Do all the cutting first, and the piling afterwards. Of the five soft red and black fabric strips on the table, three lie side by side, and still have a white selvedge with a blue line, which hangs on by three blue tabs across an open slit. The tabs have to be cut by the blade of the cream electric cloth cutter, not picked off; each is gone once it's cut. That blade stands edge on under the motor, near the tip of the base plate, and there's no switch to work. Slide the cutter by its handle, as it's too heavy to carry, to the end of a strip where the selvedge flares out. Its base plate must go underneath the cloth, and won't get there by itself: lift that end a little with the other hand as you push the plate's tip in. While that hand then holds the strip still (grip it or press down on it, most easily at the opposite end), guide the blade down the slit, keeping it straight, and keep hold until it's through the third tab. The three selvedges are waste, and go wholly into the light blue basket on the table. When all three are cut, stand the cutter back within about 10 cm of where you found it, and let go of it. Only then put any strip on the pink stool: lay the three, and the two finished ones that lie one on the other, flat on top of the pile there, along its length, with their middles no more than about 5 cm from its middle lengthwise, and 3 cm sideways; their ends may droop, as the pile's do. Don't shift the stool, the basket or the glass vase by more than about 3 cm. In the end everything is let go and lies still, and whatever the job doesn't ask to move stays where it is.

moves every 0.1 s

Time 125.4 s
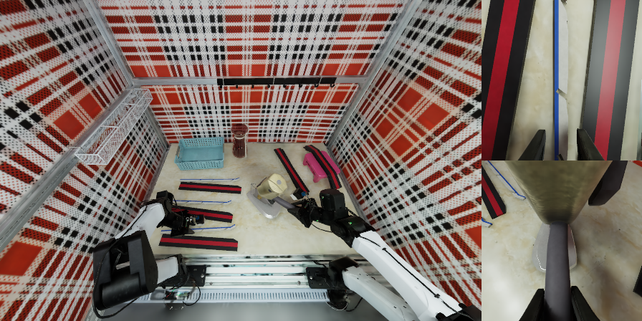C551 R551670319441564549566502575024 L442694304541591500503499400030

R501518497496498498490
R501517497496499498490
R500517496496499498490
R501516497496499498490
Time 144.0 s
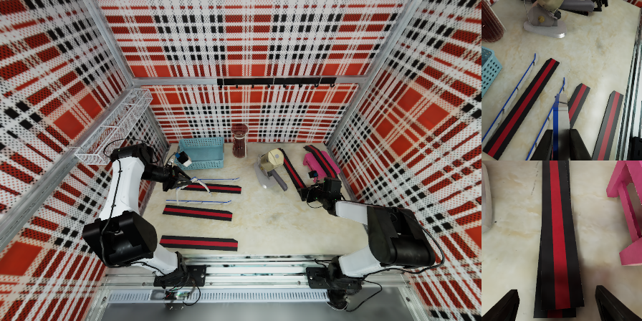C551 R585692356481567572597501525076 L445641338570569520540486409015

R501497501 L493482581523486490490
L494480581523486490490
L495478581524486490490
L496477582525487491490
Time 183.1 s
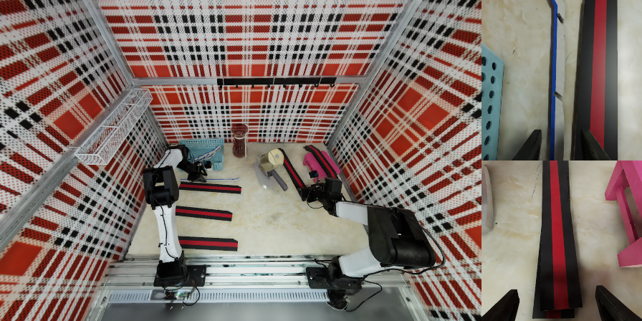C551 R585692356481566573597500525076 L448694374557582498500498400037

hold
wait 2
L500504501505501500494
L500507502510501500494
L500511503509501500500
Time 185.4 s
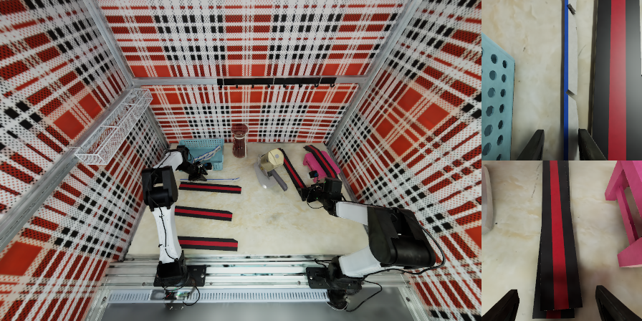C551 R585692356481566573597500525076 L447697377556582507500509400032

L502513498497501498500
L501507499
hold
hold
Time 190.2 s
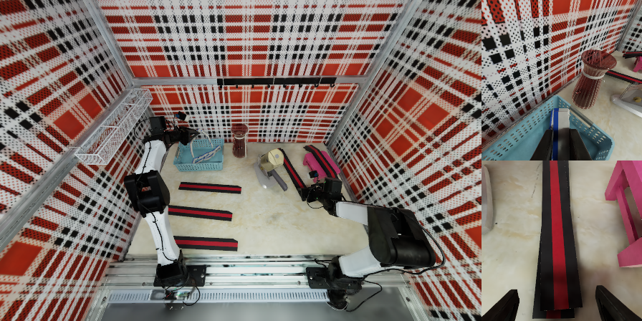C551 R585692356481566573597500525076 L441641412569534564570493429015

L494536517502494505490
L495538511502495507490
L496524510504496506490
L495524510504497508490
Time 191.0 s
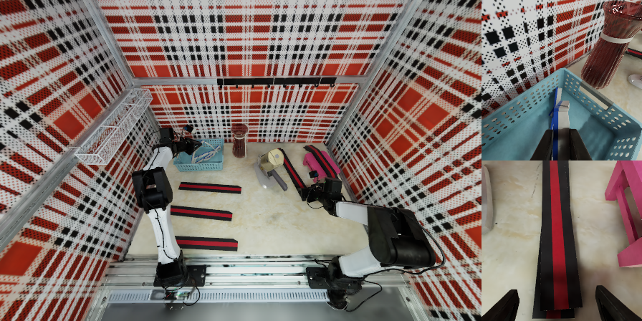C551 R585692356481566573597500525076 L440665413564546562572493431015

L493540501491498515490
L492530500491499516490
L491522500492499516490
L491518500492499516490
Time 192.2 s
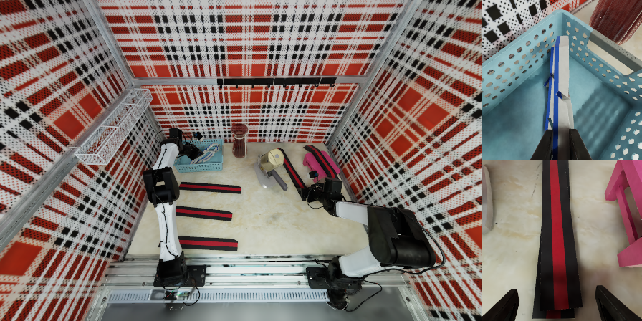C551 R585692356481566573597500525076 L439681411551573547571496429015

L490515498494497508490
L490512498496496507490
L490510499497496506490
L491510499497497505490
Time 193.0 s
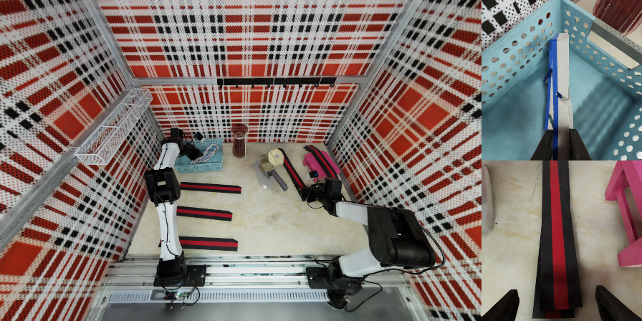C551 R585692356481566573597500525076 L438683411547576545571498430015

L494507500499497502490
L496506501
L497504501
hold
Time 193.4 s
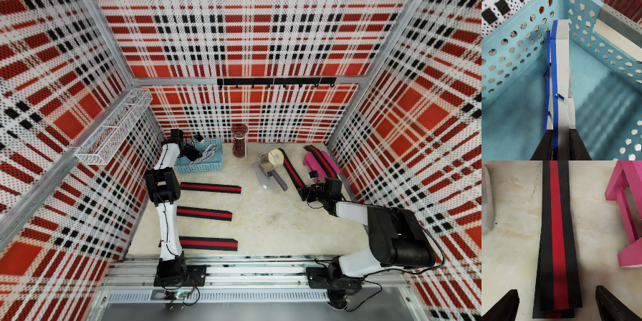C551 R585692356481566573597500525076 L436685411543578545573499432015

hold
L501498501
L501498500
L501497500
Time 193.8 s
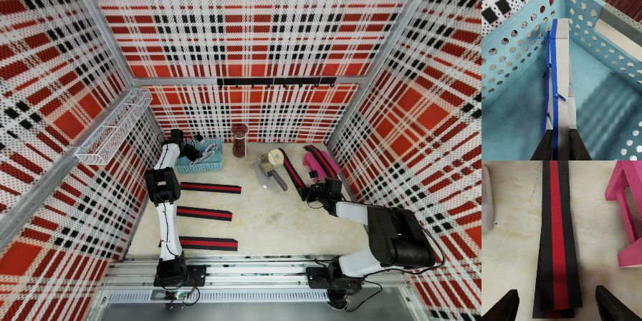C551 R585692356481566573597500525076 L436685411543578545573499432015

L501497500
L501497500
L501497500
L501497500
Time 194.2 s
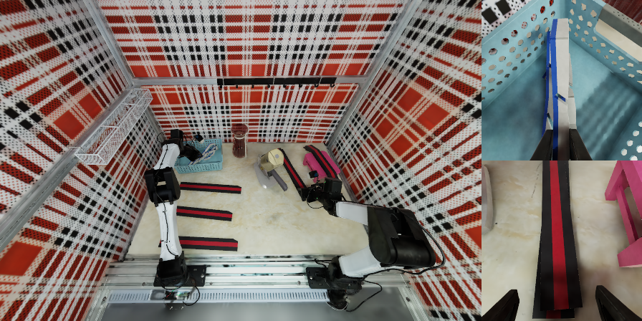C551 R585692356481566573597500525076 L436685411544578545573498432015

L501497500
L501497500
L501497500
L501497500
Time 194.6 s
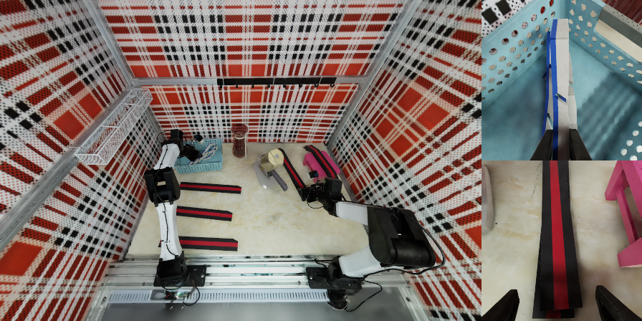C551 R585692356481566573597500525076 L436685411544578545573498432015

L501498500
L501498500
R499506506 L501498500500501500526
R497511510499501500500 L501498500500501500526
R496514513 L501498500500501500521
R497510514 L501496503
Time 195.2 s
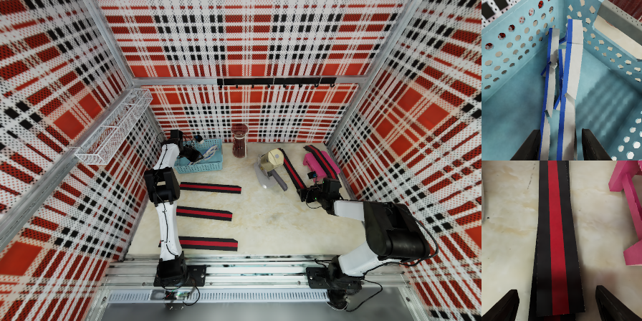C551 R585697357481568571597501525076 L436685410544578544573497432039

R497505514 L502496504
R497502514503500500500 L502498503
R497504512 L502501502
R497504512 L502501501
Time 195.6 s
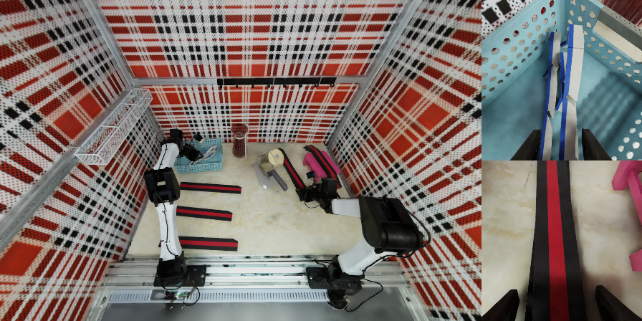C551 R585699359481568571597501525076 L436685410544578545573497432039

R497505511 L502501501
R497505511 L502499502
R497502510 L501499502
R497502507 L500499501
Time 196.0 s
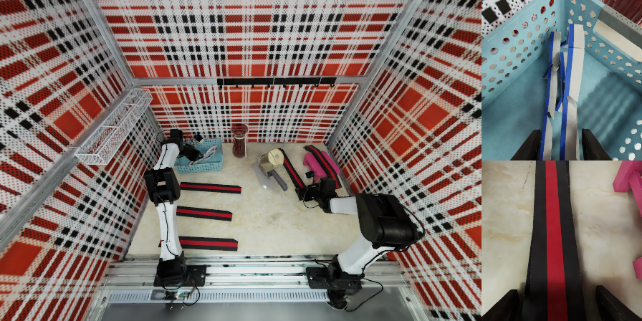C551 R585700361481567572597500525076 L436685411544578545573497432039

R497502504 L500499500
R497502504
R497502504
R497502504
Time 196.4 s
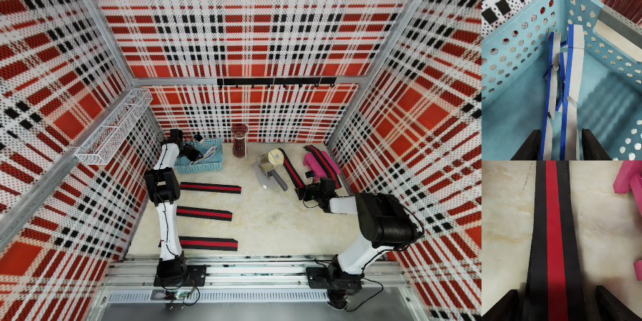C551 R584700361481566573597500525076 L436685411544578545573498432039

R498502503
R499502501
R500502499
R500502499
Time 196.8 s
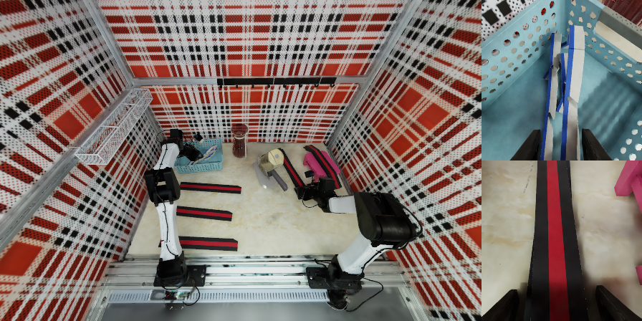C551 R584700362481566573597500525076 L436685411544578545573498432039

R500502499
R500502499
R500502498
R500502498
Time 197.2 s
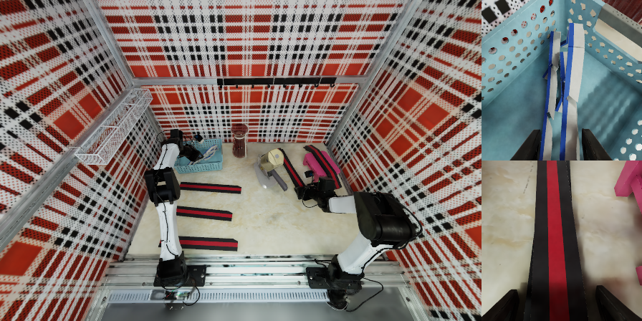C551 R584700362481566573597500525076 L436685411544578545573498432039

R500502498
R500502498
R500502498
R500502498 L500498500
R500502498 L500498501
R500502498 L500498500
R500502498 L500498500
R500502498 L500498500
R500502498
R500501498 L500498501
R500502498
R500502498
R500502498500500500460 L499484497
R500501498500500500460 L497469493
R500501498500500500478 L497462492
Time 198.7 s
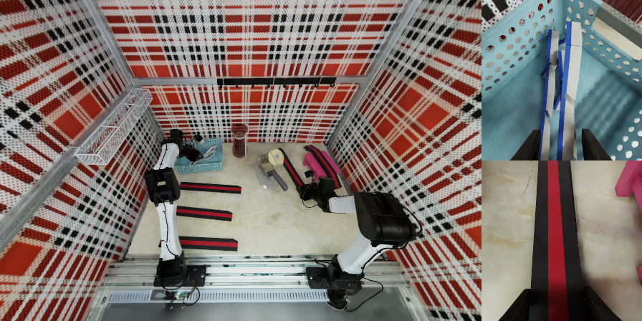C551 R584700362481566573597500525050 L436684410544578543573496432039

R500502498499500500487 L499455482
R500501498499500500487 L501454471
R500501499499500500487 L501459467
R500501499 L502469466
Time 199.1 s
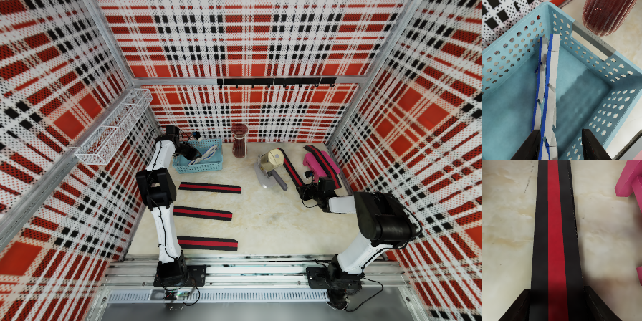C551 R584700362481566573597500525050 L437672401544578543573497432039

L503484464
R500501499 L505497458
R500501499 L502496476503500501500
R500491499 L499490479506496501500
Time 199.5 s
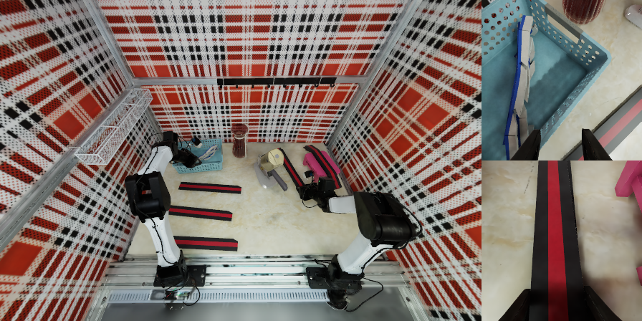C551 R584700362481566573597500525050 L439671388545579541573494432039

R500481499 L496487477508493501500
R500472499 L497489464507490500500
R500458503503500501490 L492484471509487500500
R500444509509500501490 L488483481510484500500
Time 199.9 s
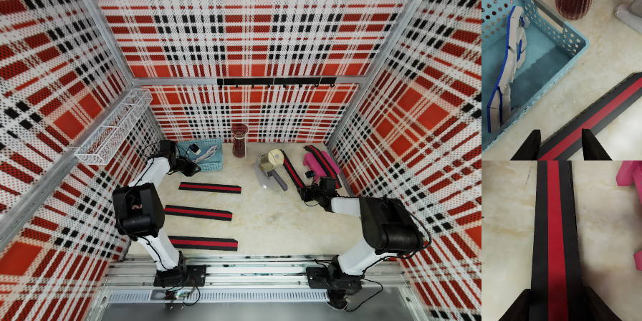C551 R584697358482570569597502524050 L440669375543577547577496436039

R500433514513500502490 L485486486510482500500
R500441516513500502490 L486492493507485501500
R500440516514500502490 L486492494507484501500
R500438515514499503490 L484491495507483501500
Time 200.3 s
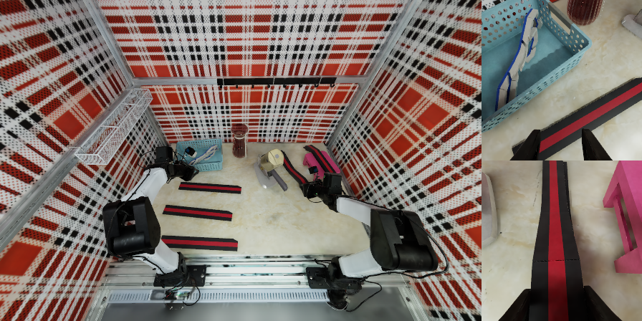C551 R584687358482568571597501524050 L438668369537573557585498447039

R499429515516499504490 L484492489507481500500
R499433518517499504490 L485491494506484500500
R499431517518498504490 L484489496507484500500
R500431515517498504490 L483491495507483500500
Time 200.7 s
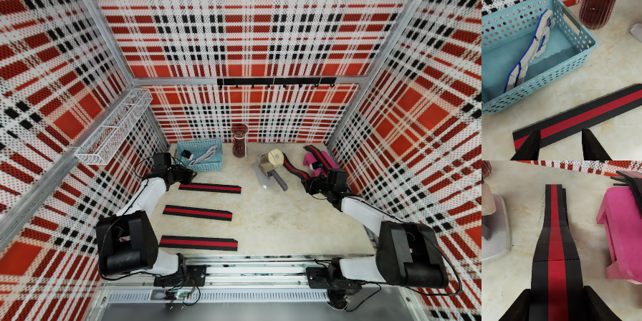C551 R583676359480563575597502524050 L436666365531570565591499458039

R500424514518498504490 L482493490507481500500
R500428515519498504490 L484492494506484500500
R500426514520498504490 L483489495507484500500
R500426513519498504490 L482490495507483500500
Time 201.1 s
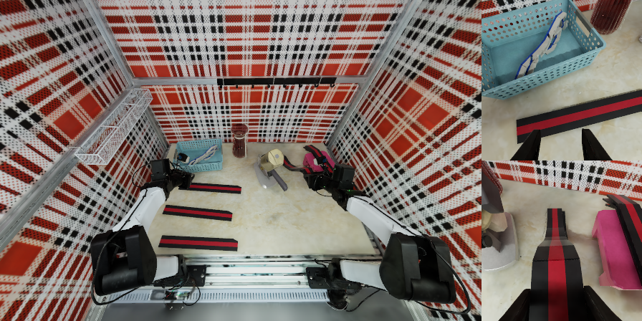C551 R583665360478558579597503525050 L434665360523567571595499470039

R500419512520498504490 L482493489507481500500
R500426513520499503490 L484492494506484500500
R500436511518499502490 L486492499505488501500
R500436509518499502490 L486492499505487501500
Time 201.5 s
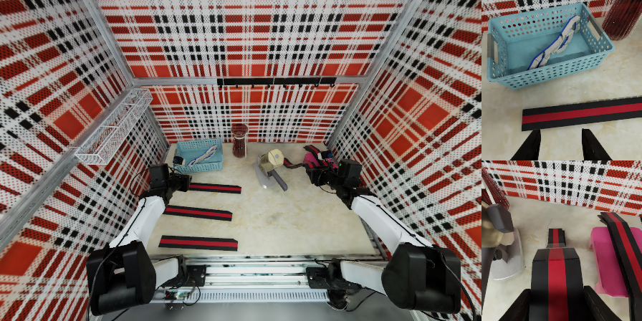C551 R583655361477552582597503525050 L432663357515564576598499481039

R500427509519498503490 L485494492505484500500
R500428510520498503490 L487495493505486500500
R500421510522498503490 L486492493506485500500
R500430508520498502490 L487492497505487501500
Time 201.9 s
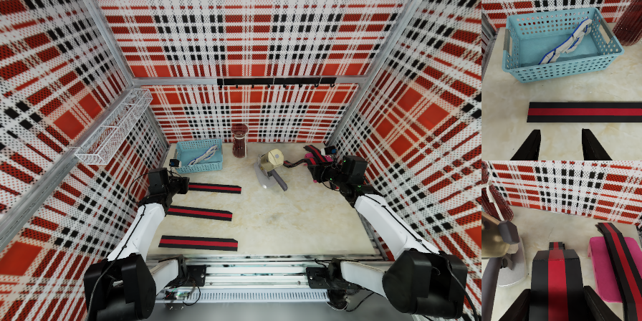C551 R583647362476548584597504526050 L429663353507561579600499492039

R500429507520498502490 L490495498504490501500
R501428506520498502490 L492495502503493501500
R501428505520498502490 L493497503503495501500
R501430505520499502490 L494498503502496501500
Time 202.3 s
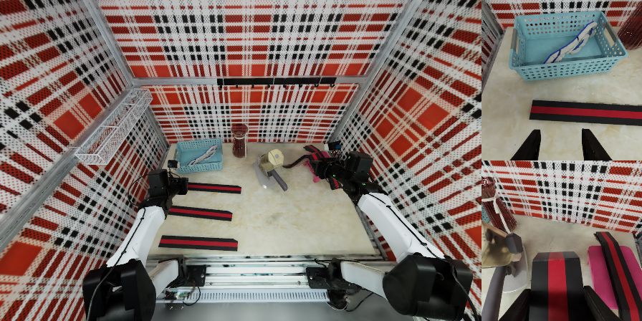C551 R583640363475544586596504526050 L428662352505560580600498496039

R500434504519499501490 L494498503502496502500
R500438504518499501490 L494497503502496502500
R500439503518498501490 L495498503502497501500
R500439503518498501490 L497499502
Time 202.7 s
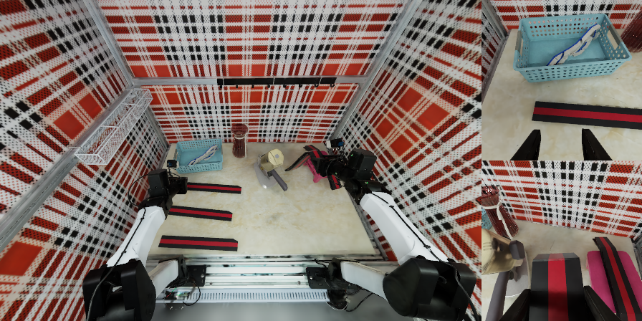C551 R583636363474542587596505526050 L427661353502559581600499498039

R500440503518498501490
R501439503519499500490
R501441502519499500490
R501444502518499500490
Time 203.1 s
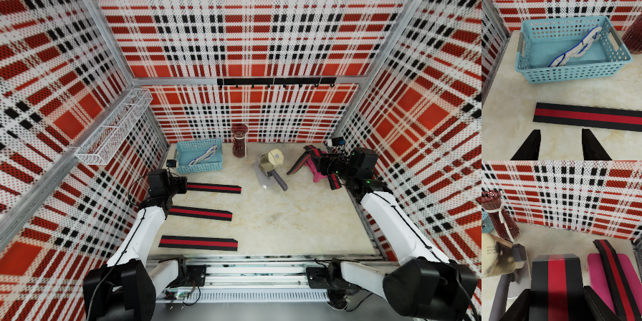C551 R583634363474541588596505526050 L427661353501558581600499499039

R501445502518499500490
R501445502518499500490
R501445502518499500490
R501445502518499500490
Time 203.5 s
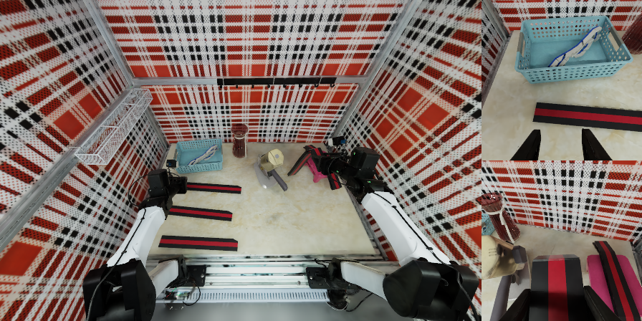C551 R583631363474538589596505526050 L427661353501558581600499499039

R500450502517499499490
R500463503513499499490
R500480504508499499490
R501494504504499500490
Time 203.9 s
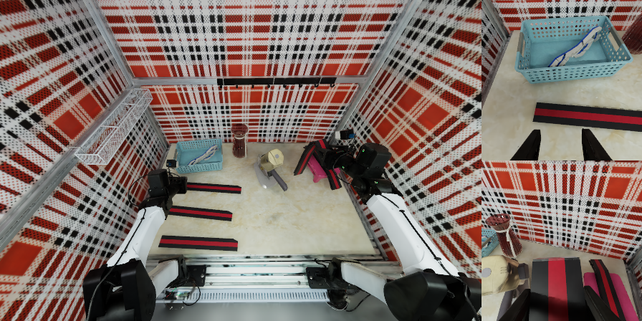C551 R583620363473527592596501528050 L427661353501558581600499499039

R501501503
R500503503
R500506502
R500508502
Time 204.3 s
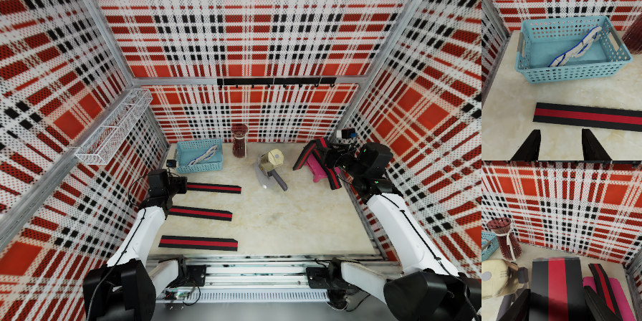C551 R583618364472525593596500528050 L427661353501558581600499499039

R500508501
R500507501
R500506500
R500505500
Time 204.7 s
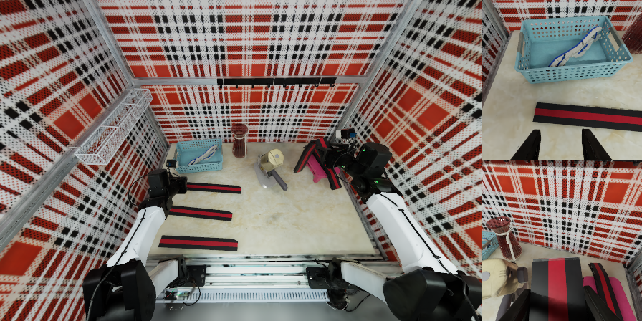C551 R583619364472525593596501528050 L427661353501558581600499499039

R500505499
R500505499
R500505499
R500503500
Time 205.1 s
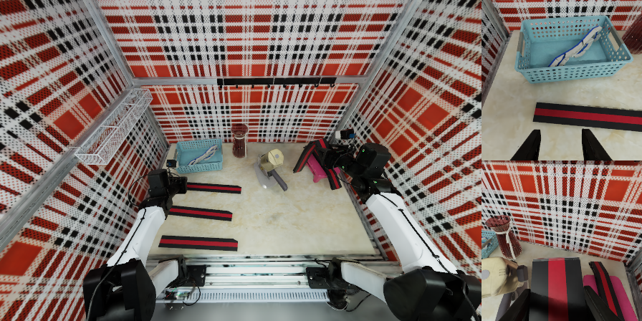C551 R583620364472526593596501528050 L427661353501559581600499499039

hold
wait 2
R497482514502501500490
R494463528504502501490
R500449544506503502490
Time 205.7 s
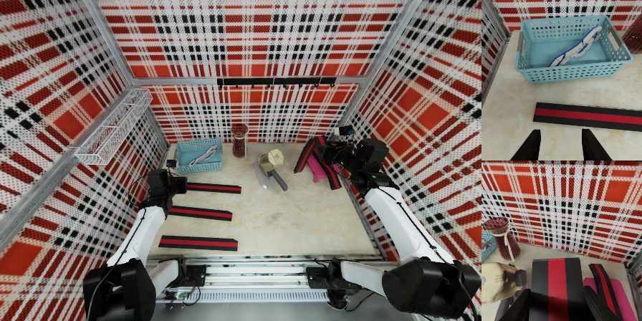C551 R583617370473526593596502528050 L427661353501559581600499499039

R506442549508503502490
R518459544507503502490
R525478537504502501490
R530492533
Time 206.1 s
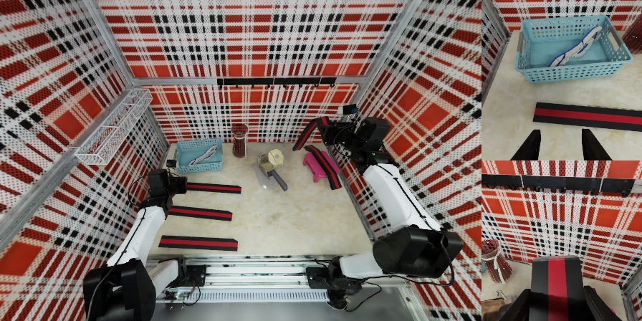C551 R588607385475520595597501526050 L427661353501559581600499499039

R522491523
R520487522503499501490
R519486522504498500490
R525485528504498500490
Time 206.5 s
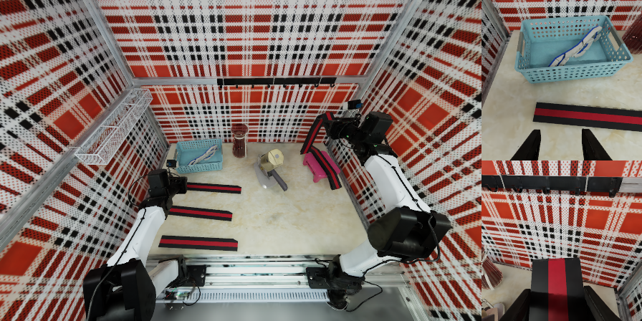C551 R596607393475519595597502525050 L427661353501559581600499499039

R521489522503499500490
R520494522502500500490
R519497523502500500490
R523496529503501499490
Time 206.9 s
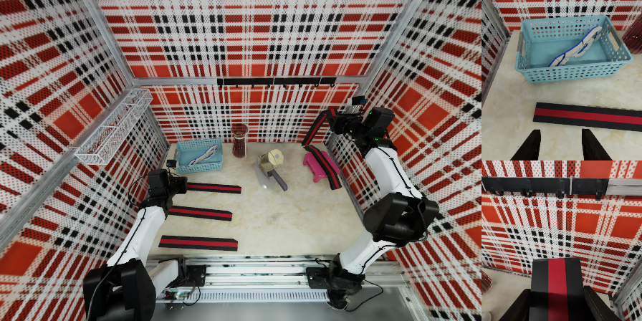C551 R604608402476518595597502524050 L427661353501559581600499499039

R520497522
R521506518502502499490
R520512515502502499490
R518509513503502499490
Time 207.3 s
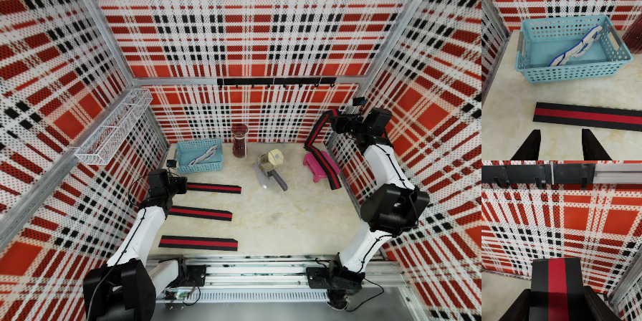C551 R611614408478520596598503522050 L427661353501559581600499499039

R514515502504502499490
R509520490504501499490
R504518486503500499490
R502508478504500498490
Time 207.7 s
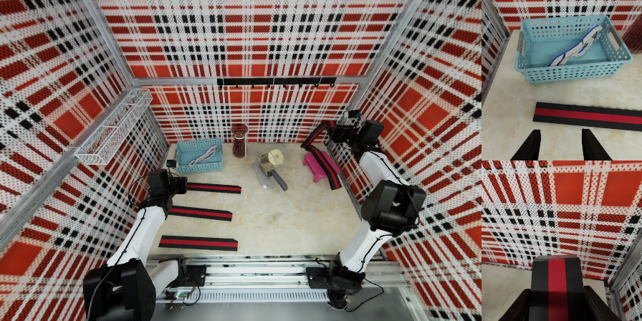C551 R614631407479525595598507519050 L427661353501559581600499499039

R502492473509499496490
R501481474511499496490
R503483473510499496490
R503490472509499495490
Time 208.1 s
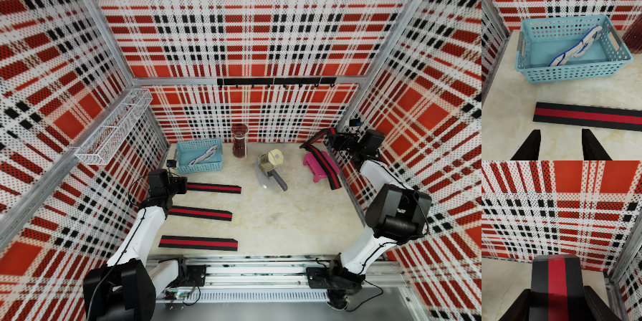C551 R615636399480524595598507519050 L427661353501559581600499499039

R502492475507499496490
R503497473505499496490
R503499472505498495490
R502498474505498495490
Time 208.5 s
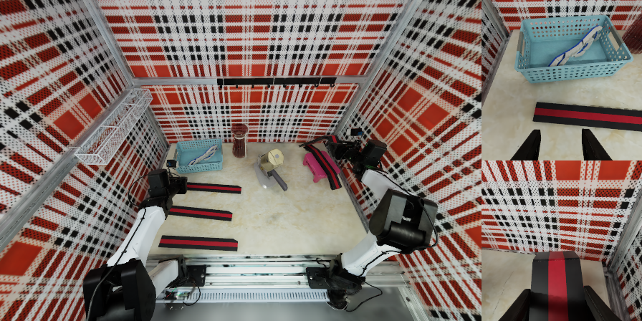C551 R616642391480524595598506519050 L427661353501559581600499499039

R502501473504498495490
R503505473504499495490
R502503476504499496490
R503505475504499496490
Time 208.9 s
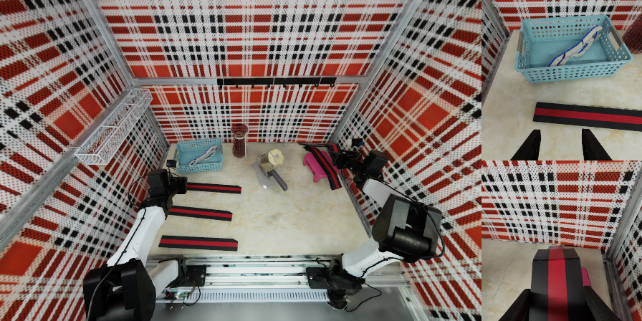C551 R617649383480526594598506519050 L427661353501559581600499499039

R504506474504498496490
R503504477503498496490
R504507476502498495490
R503510475502498495490
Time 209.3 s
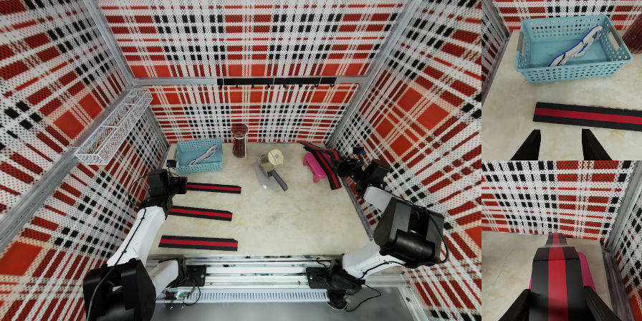C551 R618655375480527594598506519050 L427661353501559581600499499039

R502509478502498496490
R503513477501498496490
R503516477500498495490
R502513479500498496490
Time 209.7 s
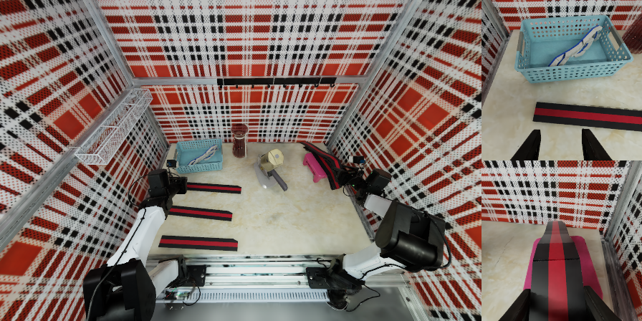C551 R620663368480530593598505519050 L427661353501559581600499499039

R502516479499498496490
R502515481499498496490
R502517481499498496490
R501511486499498497490
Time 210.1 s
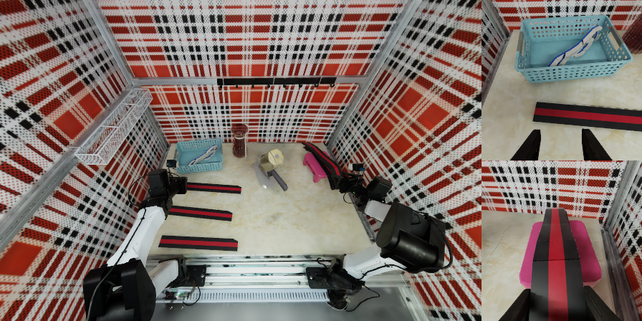C551 R621669362481532593598504519050 L427661353501559581600499499039

R500509488499498497490
R500509489499498498490
R500512488
R499512489498499499490
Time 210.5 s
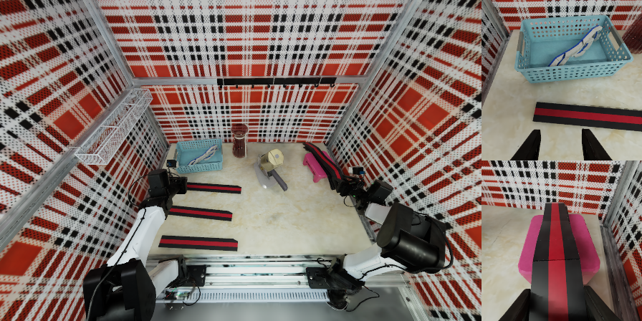C551 R622672359481533592598502519050 L427661353501559581600499499039

R499511491
R499511491497499499490
R499512491497499500490
R499513491497499500490
